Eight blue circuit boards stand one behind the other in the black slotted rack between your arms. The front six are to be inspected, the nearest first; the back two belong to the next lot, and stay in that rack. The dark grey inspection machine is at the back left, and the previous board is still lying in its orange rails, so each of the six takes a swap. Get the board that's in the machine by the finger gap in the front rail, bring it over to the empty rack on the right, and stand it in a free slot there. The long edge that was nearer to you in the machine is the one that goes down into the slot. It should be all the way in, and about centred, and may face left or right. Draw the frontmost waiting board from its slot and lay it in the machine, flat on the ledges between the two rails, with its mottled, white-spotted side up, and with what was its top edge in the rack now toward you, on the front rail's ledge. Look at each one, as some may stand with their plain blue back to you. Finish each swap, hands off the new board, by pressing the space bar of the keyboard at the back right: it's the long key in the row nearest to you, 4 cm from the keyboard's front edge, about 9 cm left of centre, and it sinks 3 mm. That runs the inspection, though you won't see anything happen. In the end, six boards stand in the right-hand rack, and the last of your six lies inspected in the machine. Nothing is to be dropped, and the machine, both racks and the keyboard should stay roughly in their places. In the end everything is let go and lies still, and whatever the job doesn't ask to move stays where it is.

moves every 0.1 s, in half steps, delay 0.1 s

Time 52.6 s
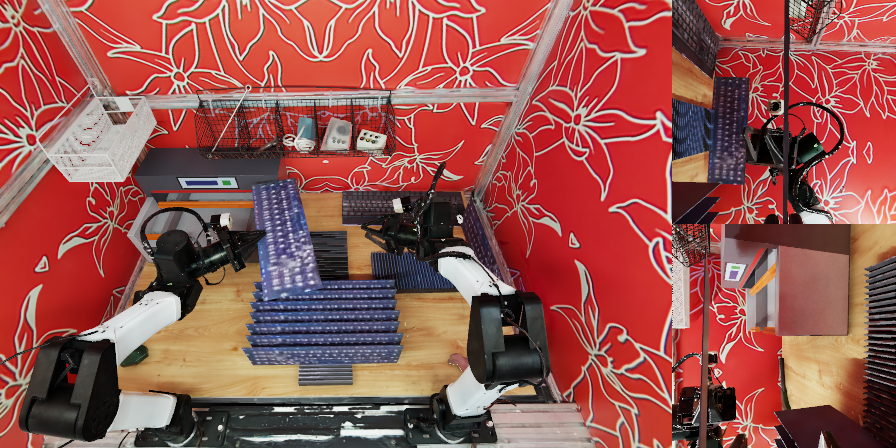C550 R513657381410521538523597500036 L459651372589502545500400505002

R473400444505486549500 L583472488506536500498
R471408447505488544500 L582482484507526498498
R450434452505490532500 L555486481507516498498
R437454456506490520500 L527482490510508498498
R453466468509494511500 L507472496511502497498
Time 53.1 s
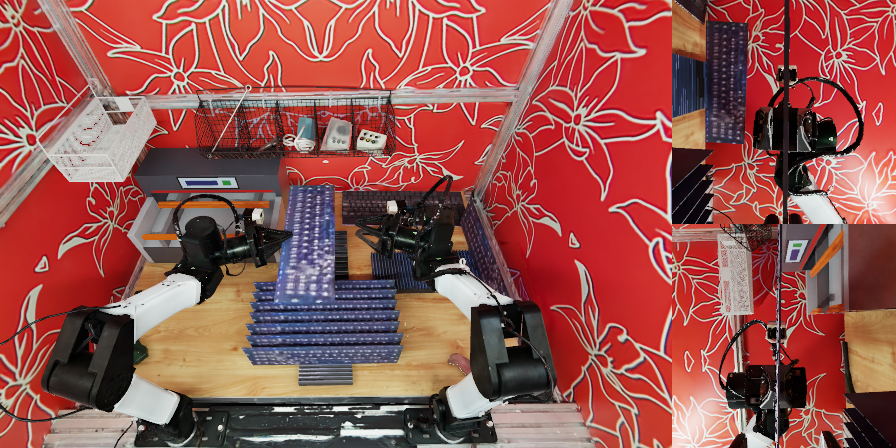C550 R504649374405504531503600496036 L471652370595504531501400508002

R463472481509498508500 L500468500514500497498
R469478489509502505500 L500468500514500497498
R466482489507502504500 L500468500513500498498
R473486491507500501500 L500470500511500497498
R480486495507502501500 L500474497510500498498
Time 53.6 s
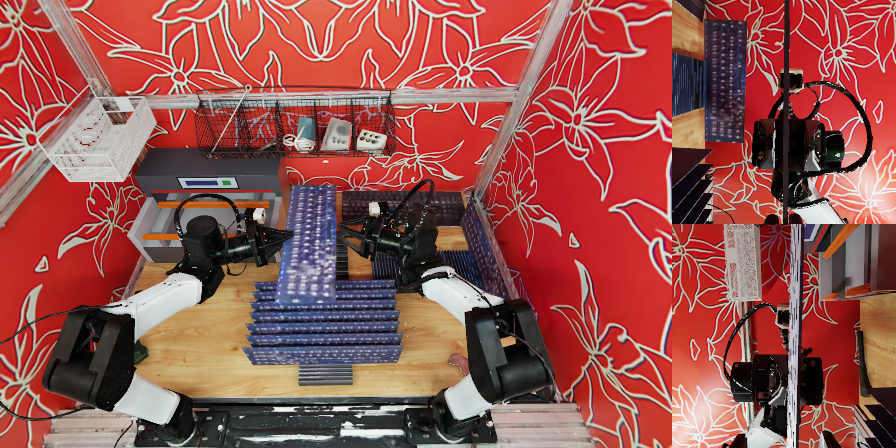C550 R496647372405502530501600497036 L472650371595502531501400505002

R484486496507502501500 L500482497507500498498
R482486496509500503500 L499488496
R483486495509498503500 L499488496
R484484496509498503500 L499490496
R484480496509498503500 L500492497
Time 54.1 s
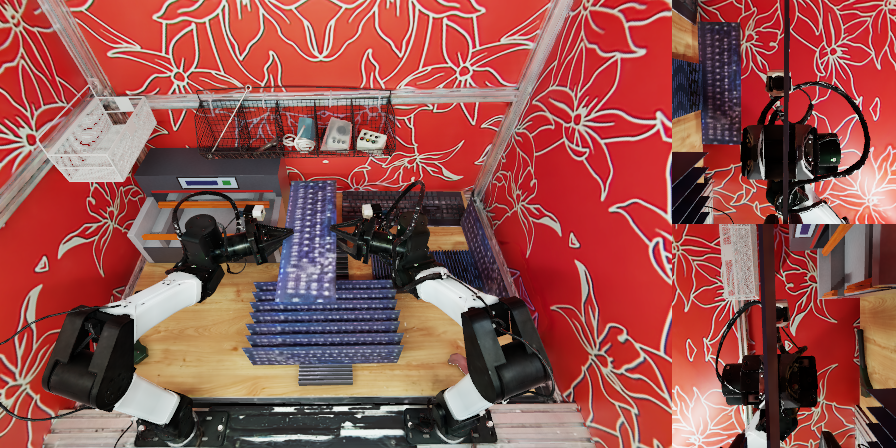C550 R493649371405503530502600496036 L471649370595501531500400503002

R484476496510498504500 L500496497
R489476497510498504500
R496478499510500504500
R500476497510500504500
R500474497510500504500
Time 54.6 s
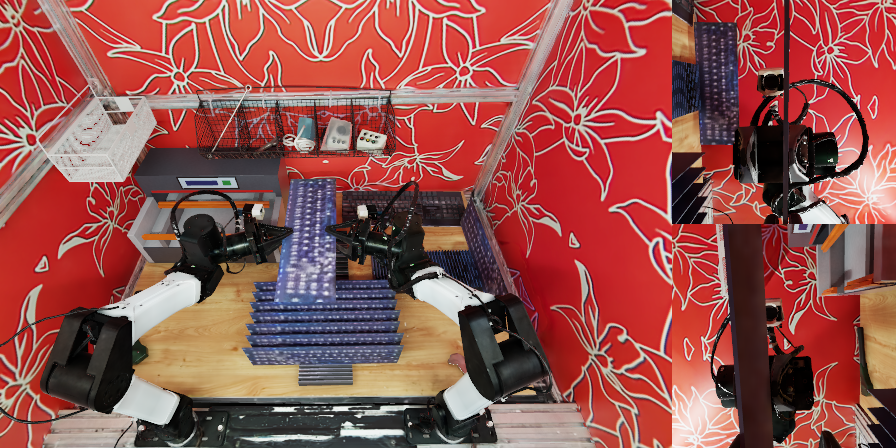C550 R491649371405503530502600496036 L471648370595501531500400502002

R500474497510500504500
R500474497510500504500
R501476496509498503500
R501480496507498501500
R501486496
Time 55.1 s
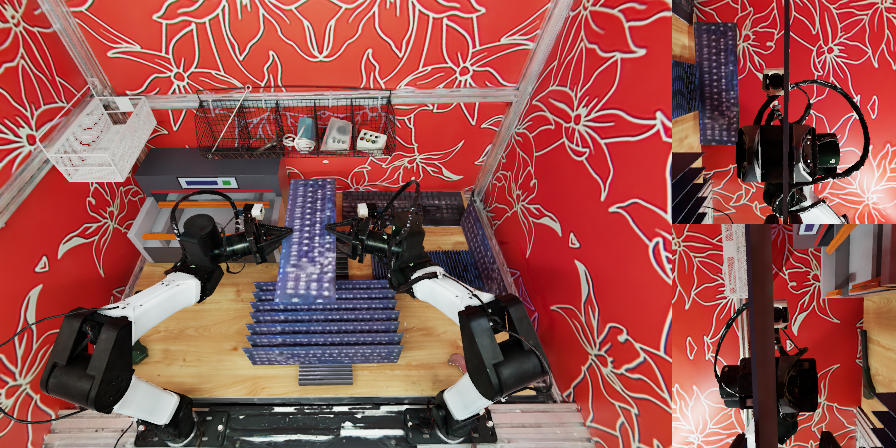C550 R491647372405501530501600498036 L471648370595501531500400502002

R501490496
R501494496
R501494496
R501494496
R503494497
hold
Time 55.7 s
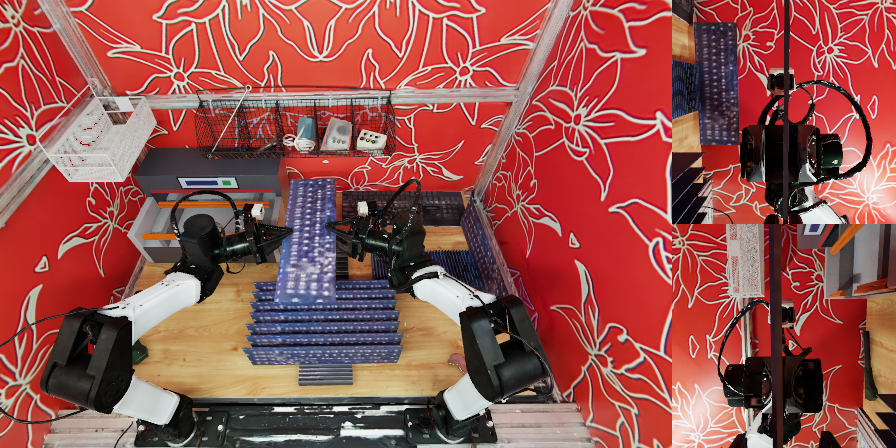C550 R491645371405501530501600500036 L471648370595501531500400502002

hold
hold
hold
hold
hold
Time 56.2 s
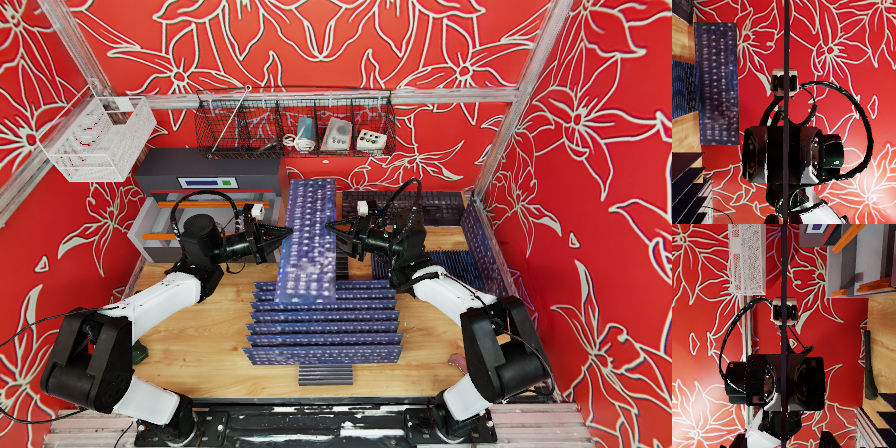C550 R491645371404501529501600501036 L471648370595501531500400502002

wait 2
R500504500
hold
R499502501499502501463
R499500501499502501463
R499500501499502501483
hold
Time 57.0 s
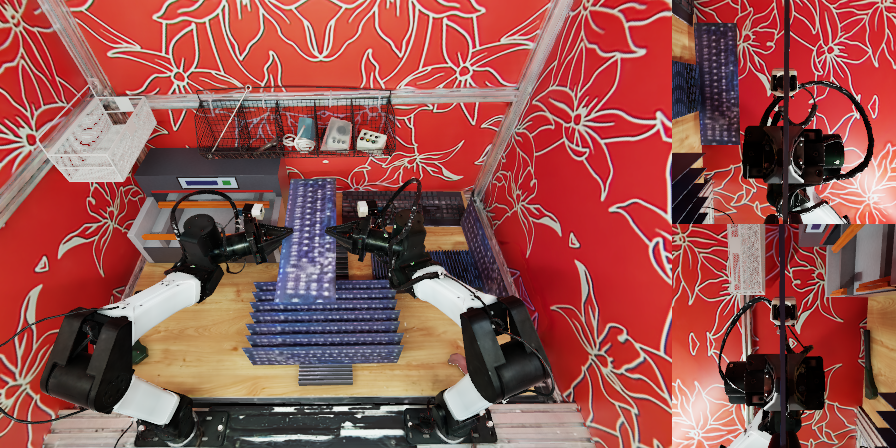C550 R491645371404501529501600500002 L471648370595501531500400502002

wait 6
L500502500499500499526
L500502500499500499526
L500502500497500500518
L501510501
L500512503
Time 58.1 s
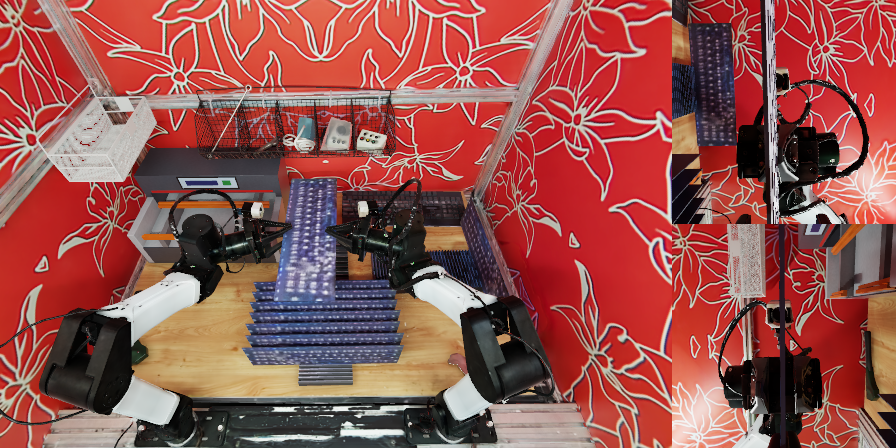C550 R491645371405501530500600499002 L471647370595499531499400500027

L500512503
L484512496496504501500
L467510491496508501500
R515502493501496499498 L446524487500510508500
R531506488500492497498 L433534483503510514500
R555520492497494489498 L454534470515516522500
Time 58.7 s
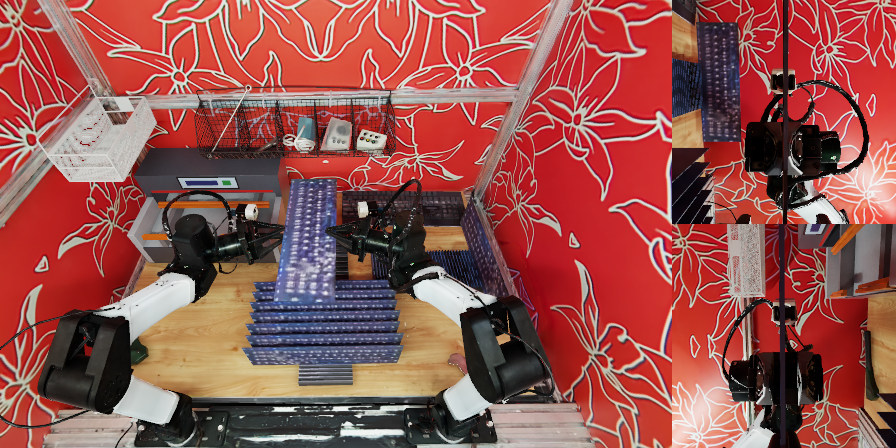C550 R491647371404501529501600498002 L464649370595502530502400502027

R575528497495498482498 L478530459522520526500
R561524497495498482498 L498520462520520522500
R554518493497496477498 L508512460525522524500
R549512492497496475498 L515506459532524525500
R555498492499496472498 L523508450536526529500
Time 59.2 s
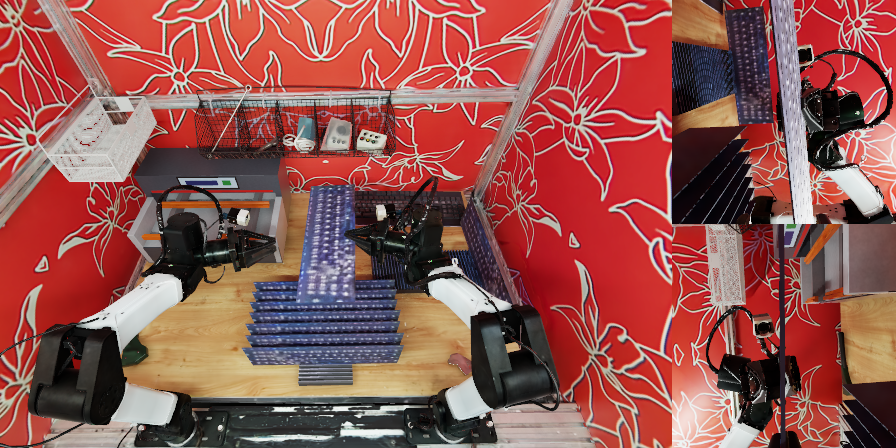C550 R504652373406514532513599494002 L462654364597515522518402488027

R562490490504496470498 L529512441537530533500
R562494485502496469498 L533514437539530535500
R560502480499494469498 L531516439537530536500
R562508476495494468498 L528520439536528537500
R563508478494494466498 L529520441536528537500
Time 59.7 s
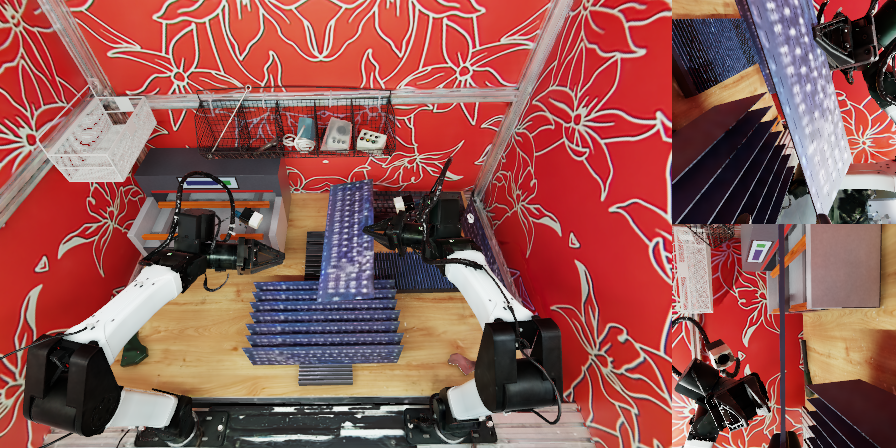C550 R515650375411529535530595498002 L468655354595529509530411465027

R570514479492494462498 L526520441536528537500
R576524482489494459498 L524518443536530537500
R584530481485494455498 L523516447536530537500
R589530480485494455498 L520514450535530536500
R566524475485492466498 L511514466526522528500
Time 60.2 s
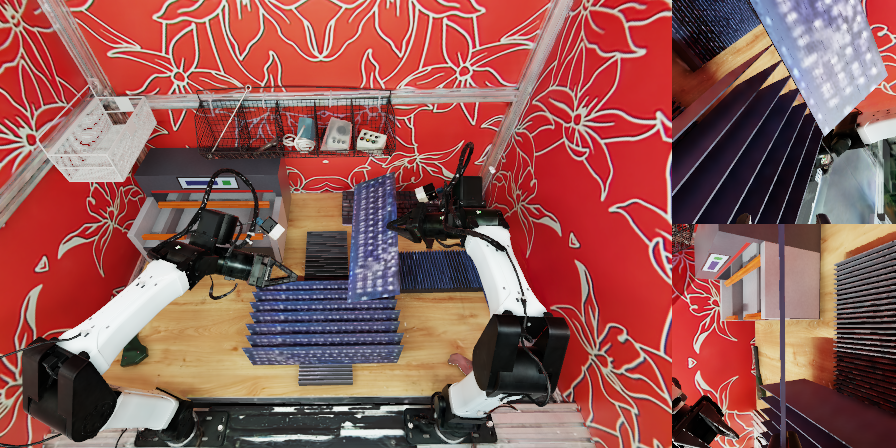C550 R530649377423551538554584499002 L476657342588547499538429441027

R566522475484492468498 L508514469523520528500
R569518477485492466498 L508516469522520529500
R563512483488494472498 L509510473520520525500
R573514484488496469498 L512512470522522526500
R576518484487494468498 L511516471522522529500
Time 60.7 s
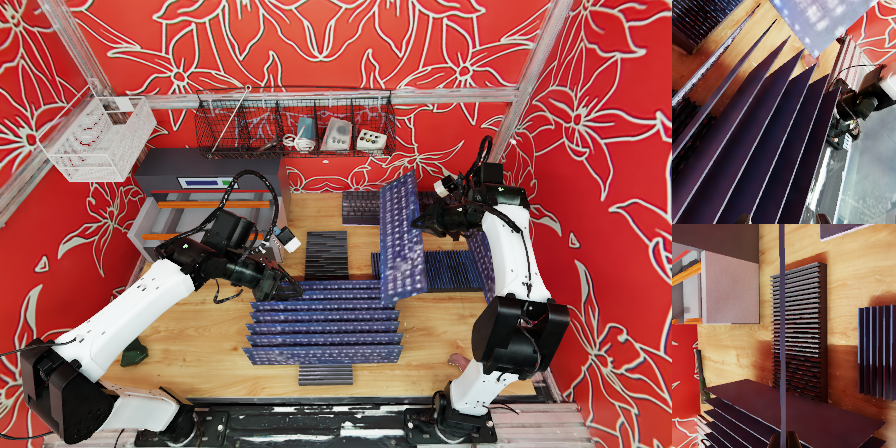C550 R545652379438569538574567499002 L479658335579561495538445425027

R563516486487494473498 L509516476519520526500
R569520489488496469498 L509518476519522529500
R572524486488496466498 L508522474520522531500
R562518487488496472498 L507520479518520528500
R569524492488496469498 L507520476519522529500
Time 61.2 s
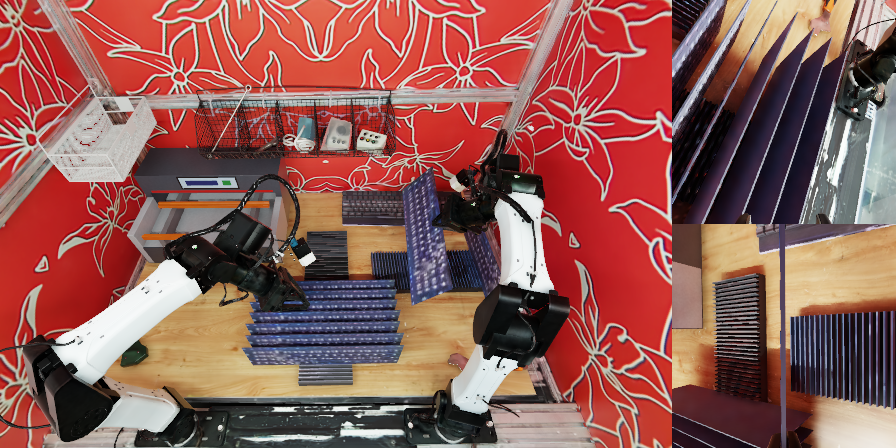C550 R559654382456581539588548499002 L482660328568573494533461414027

R575528494488496466498 L505522477520522531500
R562526493488496472498 L505520483518520528500
R568530493488496469498 L505522477519522529500
R573534493489496465498 L504524479520524531500
R562528493491496472498 L502522483518520528500
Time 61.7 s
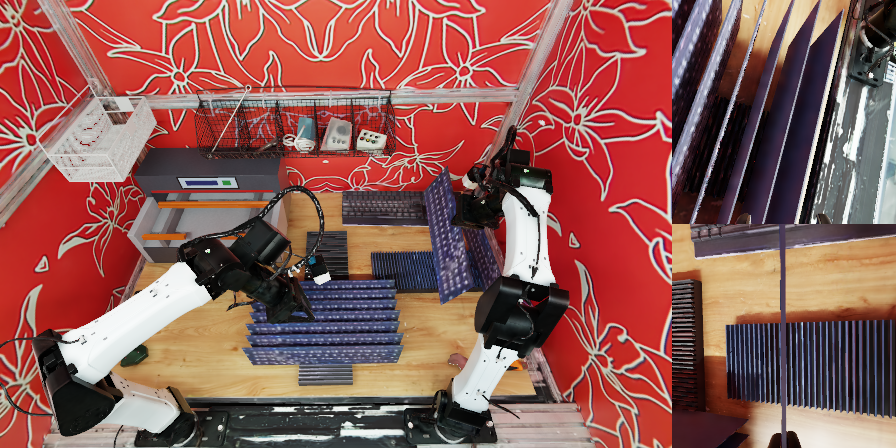C550 R572659384475589538596527500002 L485662323556583495525477406027

R571532499491498466498 L505524480518522531500
R576536504492498462498 L504526482520524534500
R561532503492498470498 L503520486518520528500
R562542507492498470498 L505524486520522528500
R561554509491498472498 L505524489522522529500
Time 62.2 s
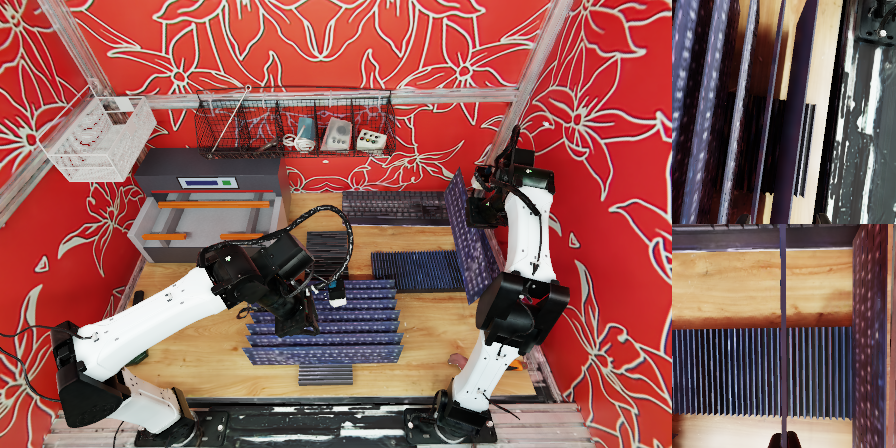C550 R583662387493591540600507500002 L487665318544590497515490402027

R551554505490498479498 L507520496520518525500
R538558498490498487498 L511530491515516520500
R527556490489498495498 L508536494509512514500
R518556484489498500498 L510540493506512511500
R512538484490498502498 L510540493502510510500
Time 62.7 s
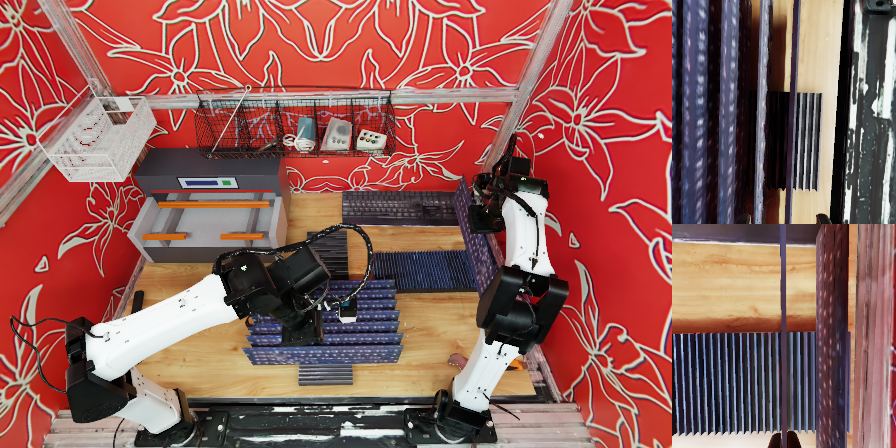C550 R589673388502593537600497501002 L490668316537593502505500400027

R510530484492498503498 L504540496502506510500
R507526484492498503498 L501538499500504508500
R505530480490500504498 L497538500500504508500
R504528479490500504498 L497534500499502507500
R505526477490500504498 L497530500499502507500
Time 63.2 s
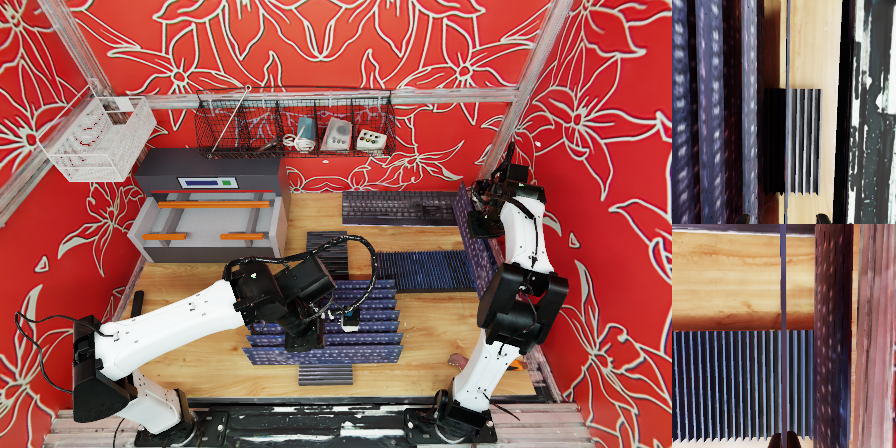C550 R590677388502593536600497501002 L490673315534594501504500400027

R505524477490500504498 L496528499499502507500
R505522477490500504498 L496526499499502507500
R502516477492500503498 L496522499500502506500
R501510479492498503498 L499516499500502506500
R501508479492498503498 L499512499
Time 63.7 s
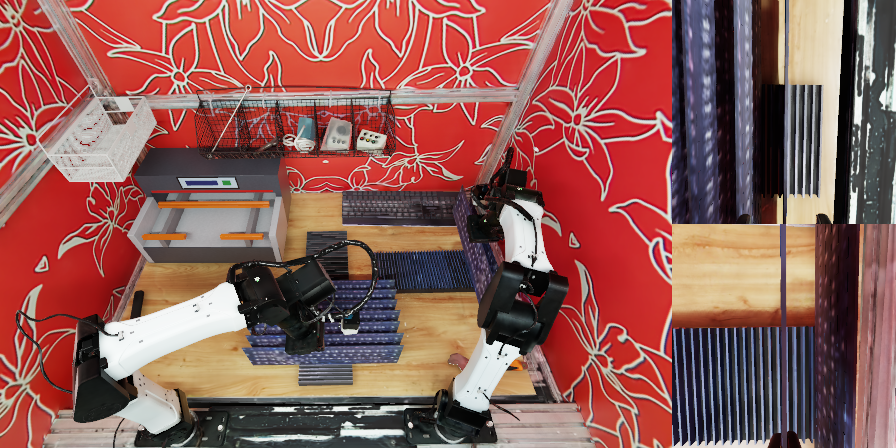C550 R590680388502594535600497500002 L489676315533594501504500400027

R500504480493498504498 L499510499
R500504480493500504498 L499510499
R501504479493500504498 L499510499
R500504480493500504498 L499510499
R495504482493498504498 L497510500
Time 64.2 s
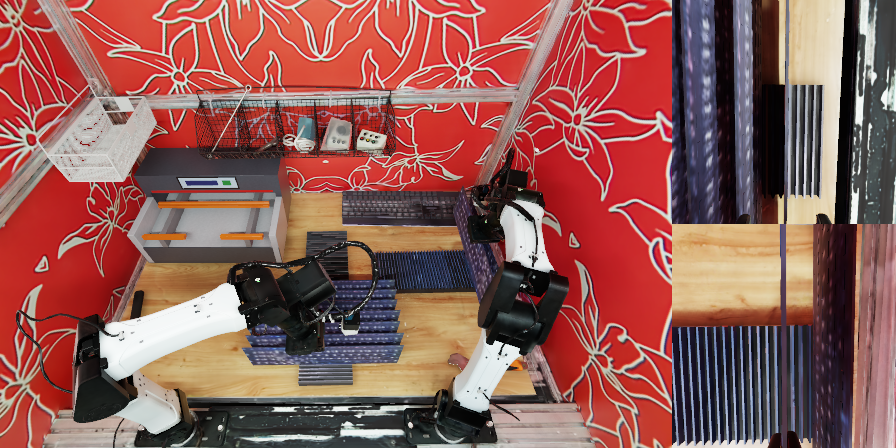C550 R591680387503594534600497500002 L490676315533594501504500400027

R494502486494498503498 L497508500
R491500492 L497506500
R494498497 L497504500
R496498499 L496502499
R496498501 L497500497
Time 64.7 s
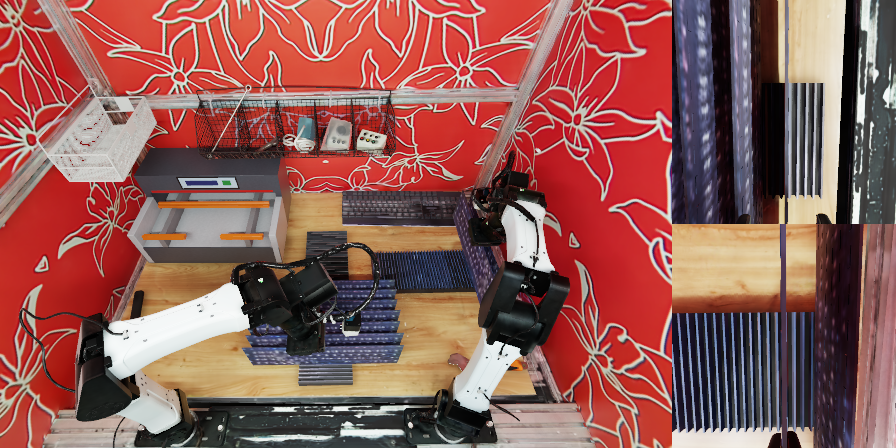C550 R591680385501595531600498501002 L490677315532595501503500400027

R497498503
R499496501
R500496503
R501496501
R501496501
R501496501
R500496503
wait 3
R501508501 L509508503500500497490
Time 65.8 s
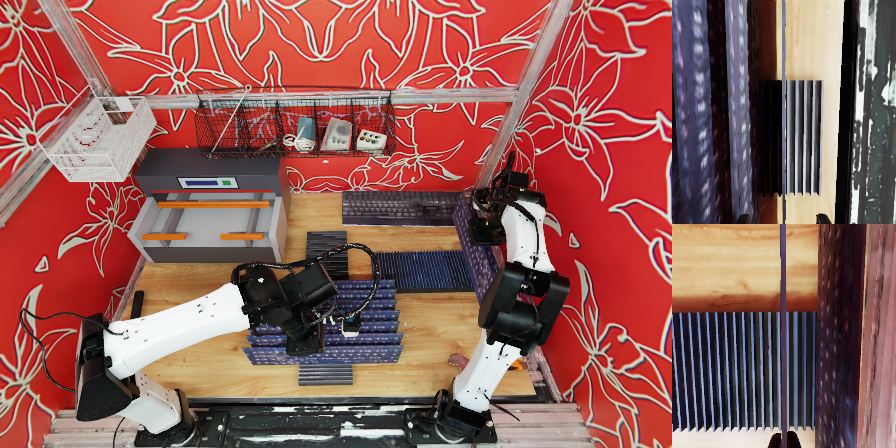C550 R590680385501595532600499501002 L489677315531595501503500400027

R501518504 L516516504501500496490
R501526504 L516526504501500496494
R501528504 L514532503
R501526504 L510532504
R503522506 L510528504
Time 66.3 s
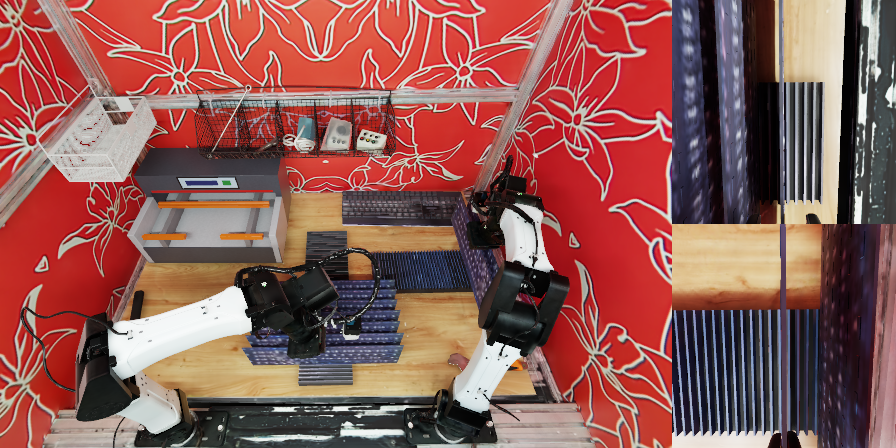C550 R590684384501595531600499501002 L490681314531595500502500400018

R503516506 L511522505
R503512506 L509518505500500497500
R501512504 L507518504
R500512503 L504520501
R500512503 L501522501500498500500
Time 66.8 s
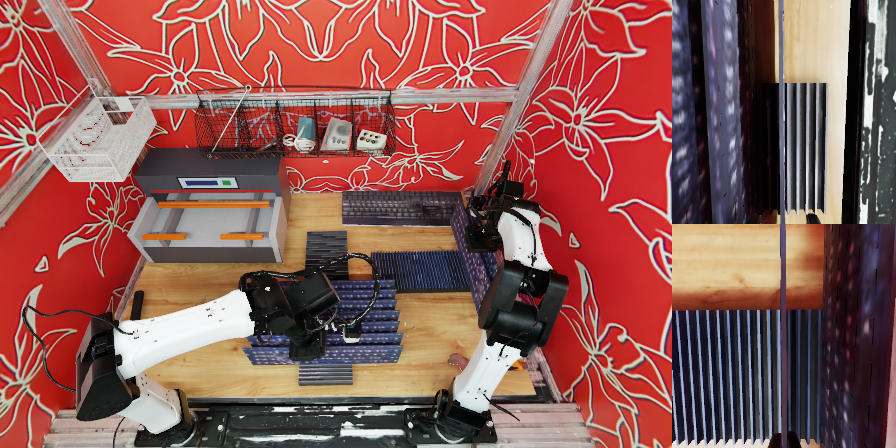C550 R590687384501595531600499501002 L490685314531595500502500400018

R501508504 L504514501
R501506504 L507506504
R501506504 L507504504
R500508503 L506504503
R501508501 L506504503
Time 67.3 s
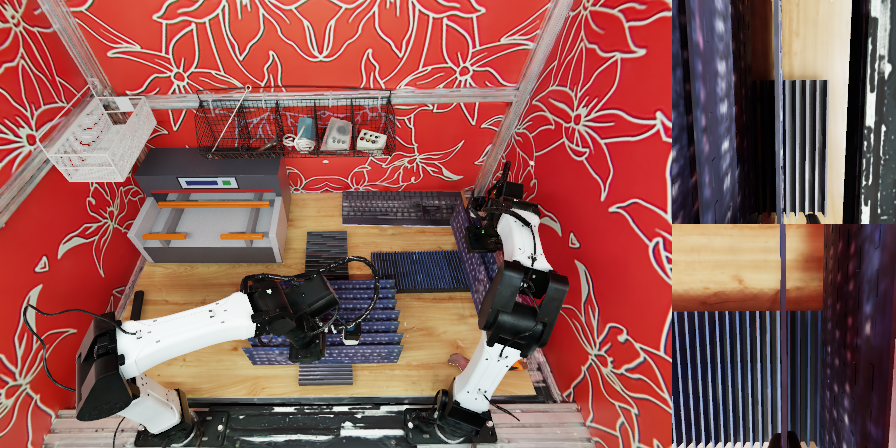C550 R590687385501595532600499501002 L490686314531595501502500400018

R501508501 L506504503
R501508501 L504504504
R500508503 L501504501
R500508503
R500508503
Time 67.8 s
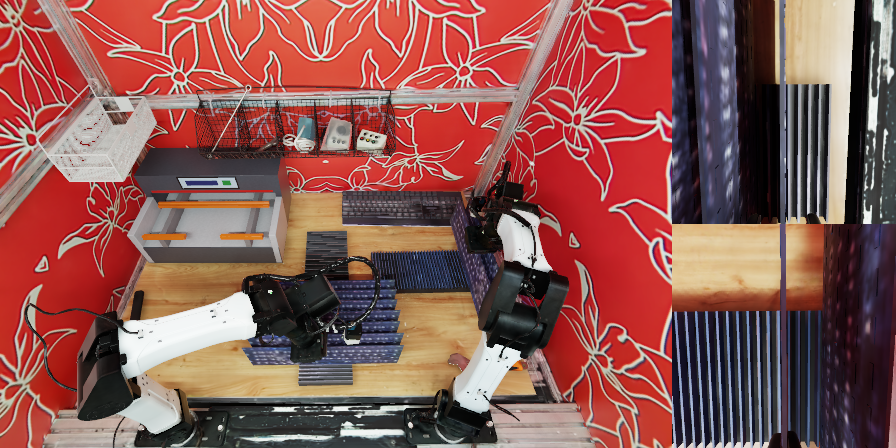C550 R590687384501595532600498501002 L490687314531595501503500400018

R501508501
R503508503
R503506503
R500506503499500501514 L500500500500502500482
R500506503499500501514 L500500500500500500482
R497492492494500503511
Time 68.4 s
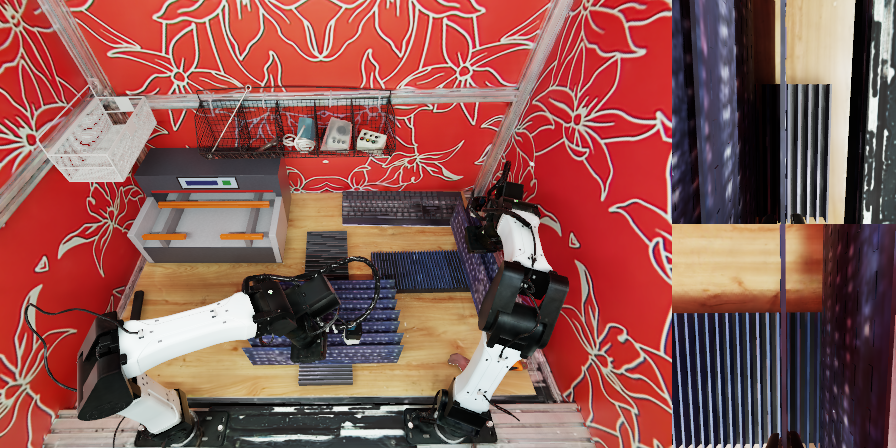C550 R591687386502594534600498501015 L490687314531595501503500400002

R491480475486500506500
R490458473485502507500 L494492497499502501500
R492436476487502504500 L489484495497502506500
R484436502496506501500 L484468493496502507498
R475448523503510500500 L481454490495502509498
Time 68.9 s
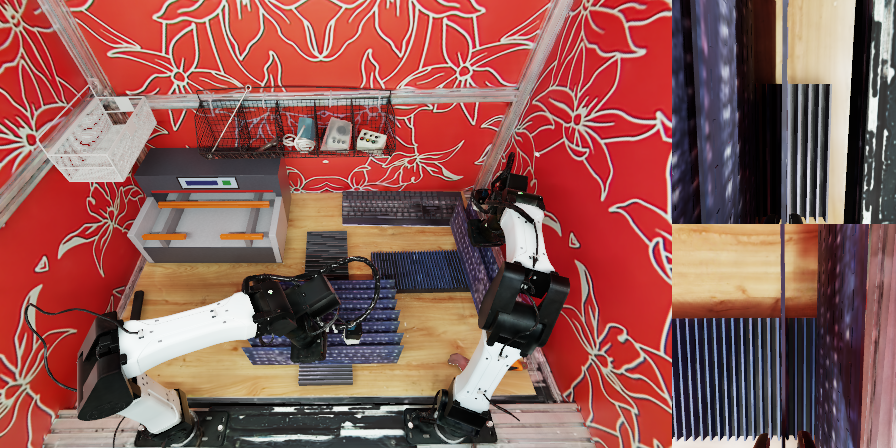C550 R591677387502593536600498500015 L489685314529596501503500400002

R472464535506512500500 L484450488494502506498
R455494538503510500500 L493440487494500500498
R446512539501508499500 L504432490496500493498
R440524542501508499500 L515420495496498487498
R455522532499508499500 L517432494496496487498
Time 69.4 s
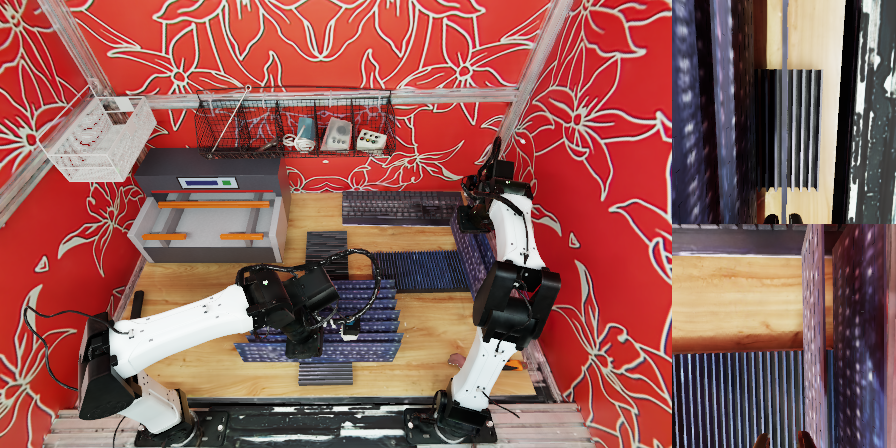C550 R579676396501591541600499500015 L489675314529596501504499400002

R460532531499508499500 L510436490493492482498
R460538533497510497500 L503442486490488476498
R450544541500508497500 L500432483488486469498
R455538532497506497500 L500432486492488470498
R458538532500508497500 L498434487492486468498
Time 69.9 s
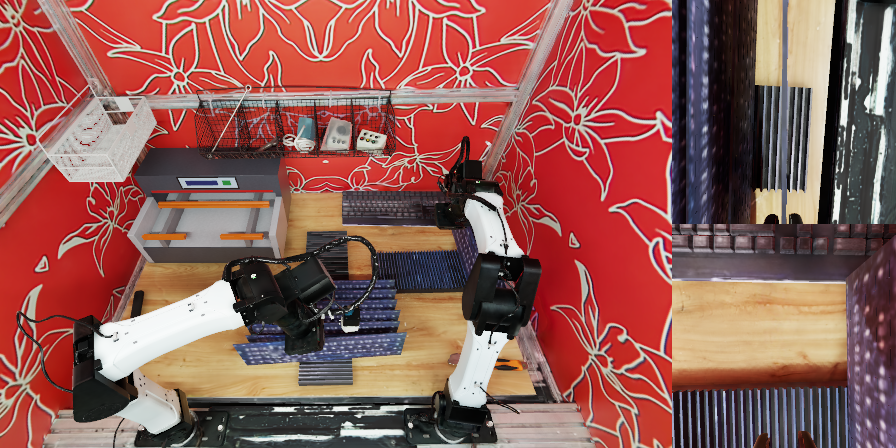C550 R569684404501591542600499500015 L489668312538592499510495401002

R460536533500510497500 L497440489491484466498
R451542542503510497500 L494442489489480465498
R460536531500508497500 L498446493492484468498
R460536533501508496500 L501442496492484465498
R460532533504508496500 L500444497494482463498
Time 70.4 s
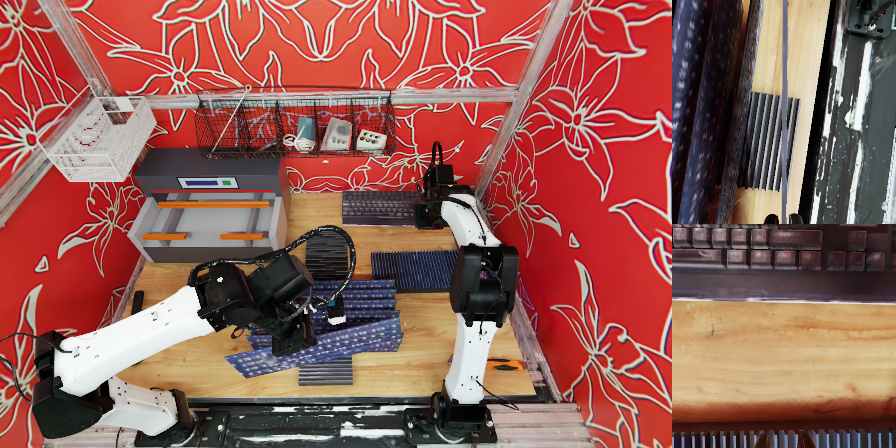C550 R559692411501590543600499499015 L486663311549587500520489403002

R451536542506508494500 L496442499492480462498
R460528533504506496500 L500444497494484466498
R461532535503506497500 L501440501495484465498
R463530539504508496500 L501442504496482463498
R457534548504508496500 L494442506495478462498
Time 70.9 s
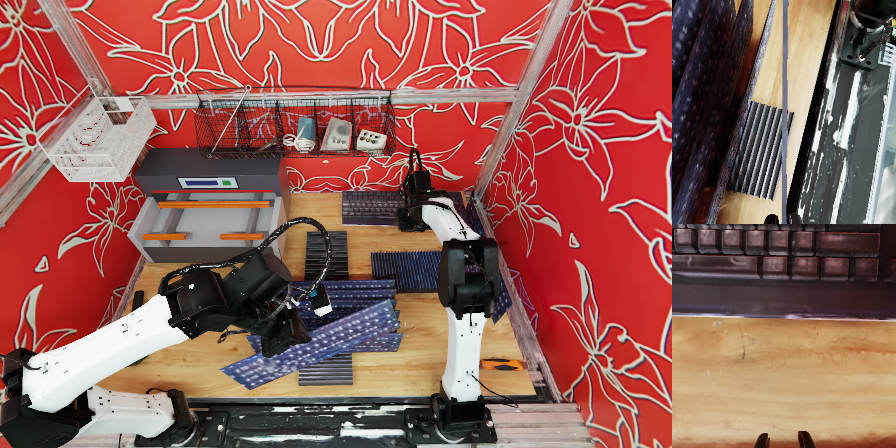C550 R550700416501590544600499499015 L483660311558581503529483406002

R463526536503506494500 L499444504496484466498
R460522542504506496500 L499438507498482465498
R461516549508508494500 L497438511499480463498
R455514562511508494500 L492440514498476462498
R452494562515506495500 L490434516499476460498
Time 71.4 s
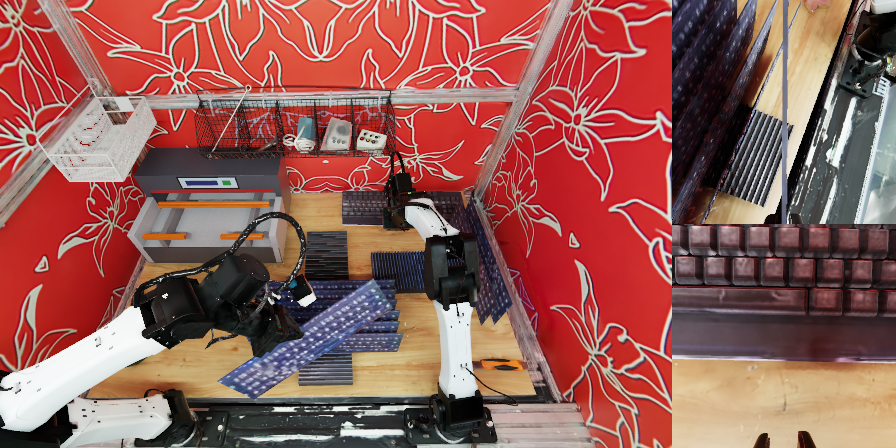C550 R539708426502588547600499499015 L479655313567573511542475413002

R455470562521506495500 L495432517501476459498
R462444563527506498500 L496434518501478459498
R477444553524506498500 L499440516501484465498
R488482538514506497500 L493434521502478460498
R495526523504506496500 L486428526502472455498
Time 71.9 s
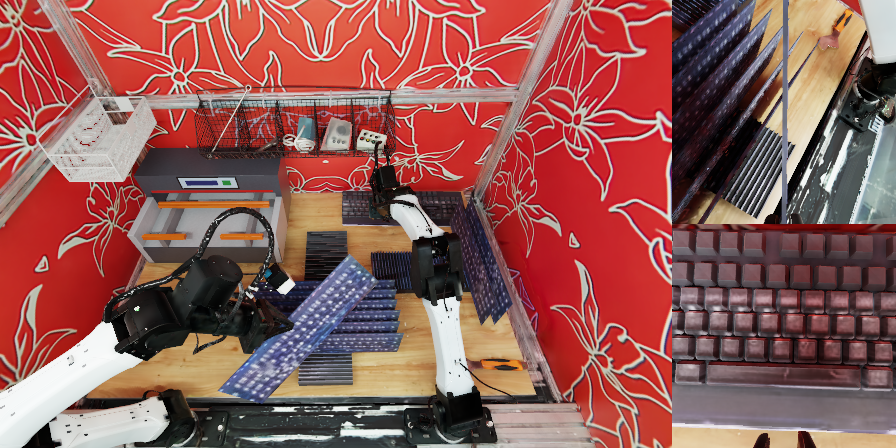C550 R531700436500581559600500500015 L475652316573565519550467420002

R500540511500506494500 L478424532500466450498
R501530504497506494500 L474416536502462446498
R501508501500506494500 L474414539502462446498
R501498501501506496500 L474418539502462446498
R501498501501506496500 L471420542505462446498
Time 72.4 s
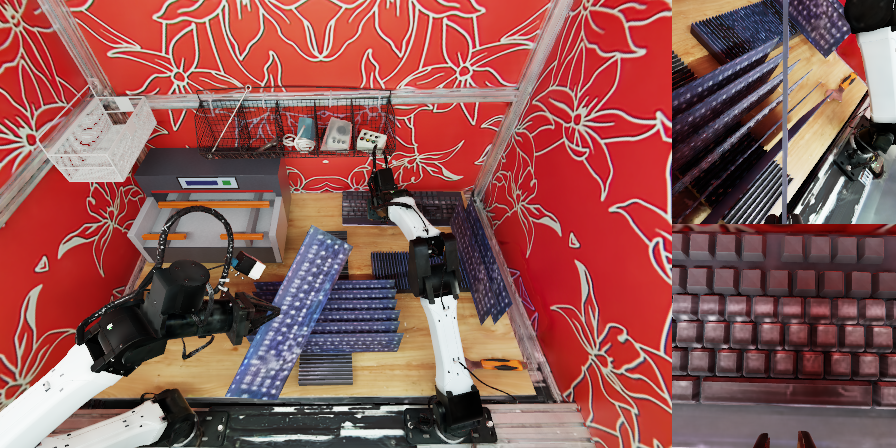C550 R531706437501581558600499499015 L467646322578549538561450439002

R501500501499506496500 L468420544505460446498
L463420547507458446498
L457418550510458446498
R503502494 L453420552512456447498
R503502494 L450422552513456449498
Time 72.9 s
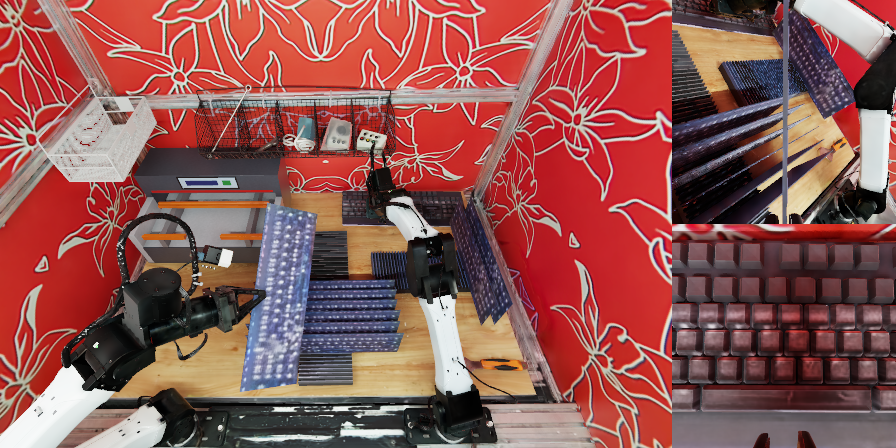C550 R531706438504581558600497497015 L459643331574534558562433460002

L449424551516456449498
L444428552516456449498
L439430555519454449498
L436428555522454449498
L435430556524454451498
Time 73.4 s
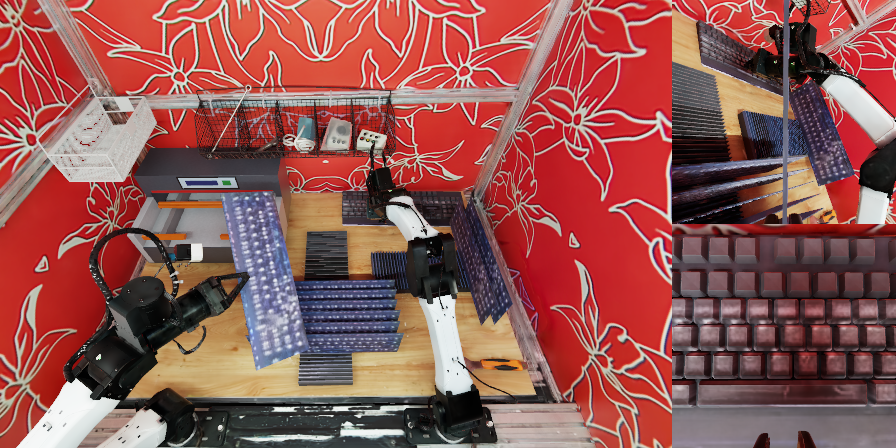C550 R531705437504582558600497497015 L449643340562522575557421477002

L432432557526454453498
L430434558529452453498
L428434558530450454498
L426438559532450456498
L422440561533448457498
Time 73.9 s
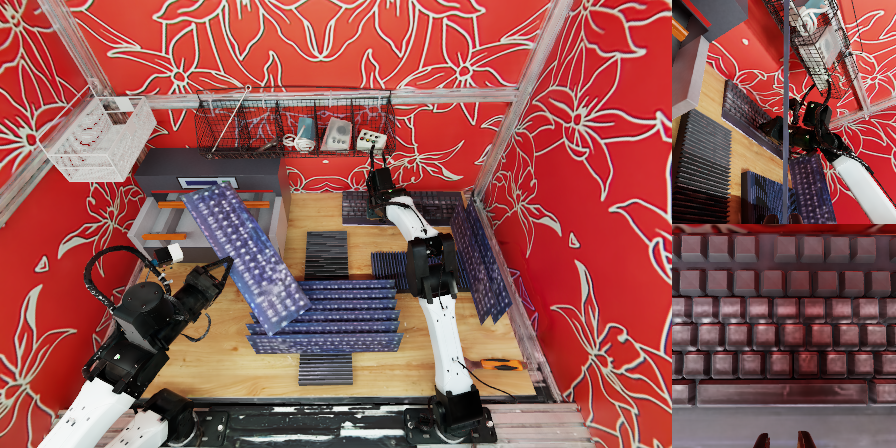C550 R531706437504582558600497497015 L437646353537510592544410493002

L440436542533462465498
L440440539533462465498
L436444541533462465498
L443440531535466470498
L438448532532464470498
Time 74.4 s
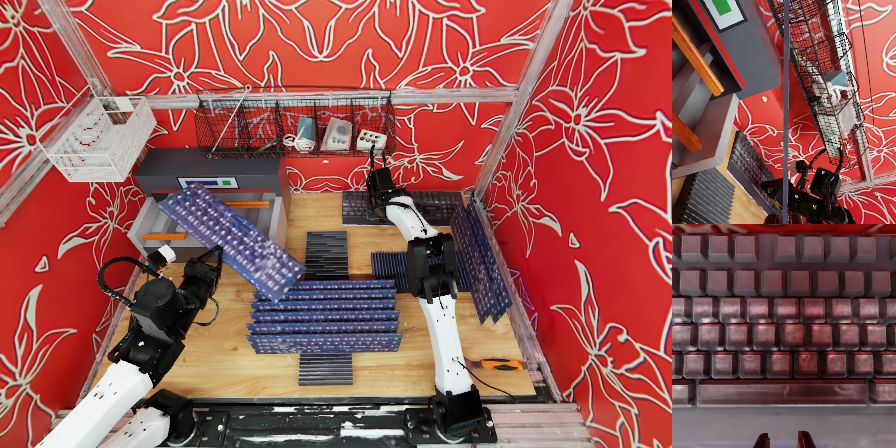C550 R531706437504582558600497497015 L428652362517507598534406501002

L437454534533462468498
L443448531533466471498
L440458537531466471498
L437456539532464470498
L443454537532468472498
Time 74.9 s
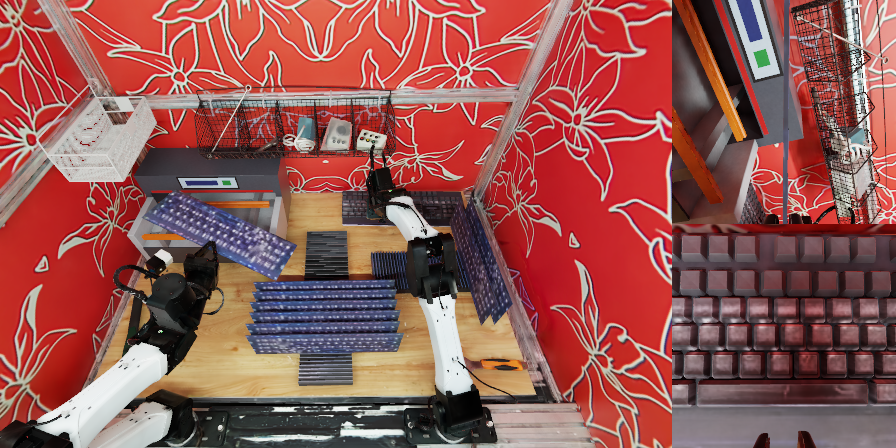C550 R531706437504582558600497497015 L418659372495505600522403506002

L446458542531470474498
L447454549529474475498
L446458562528474474498
L459442552529480478498
L463430556534482480498
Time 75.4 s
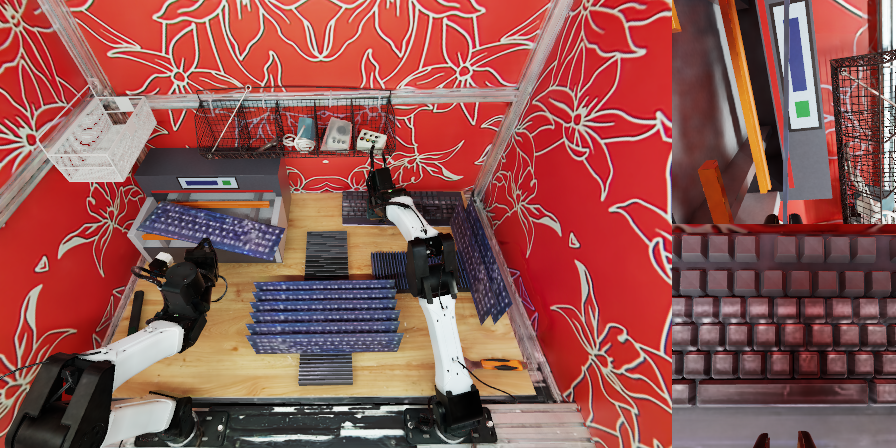C550 R531706437504582558600497497015 L411668381481510598512402512002

L462430563535484481498
L455440576532484481498
L462444560529486484498
L464448554529488487498
L467446552531490488498
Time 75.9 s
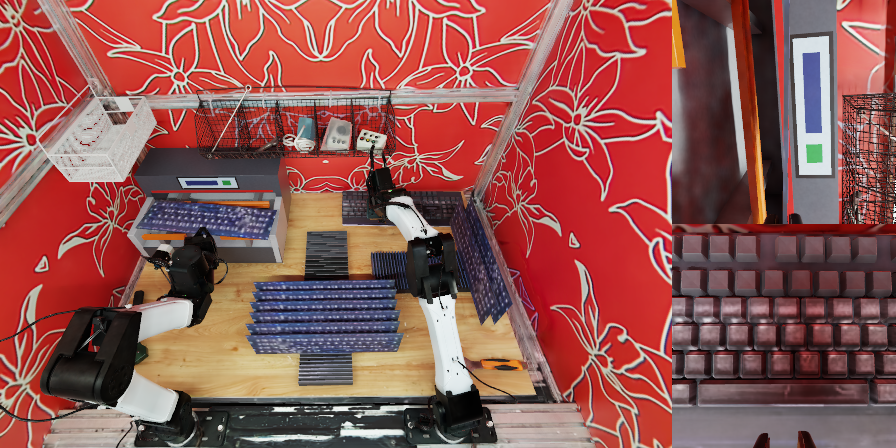C550 R531706437504582558600497497015 L404672393473510596503401511002

L466450556531490491498
L467450549530492492498
L479440533528494494498
L486440523528496497498
L490444516527498498498
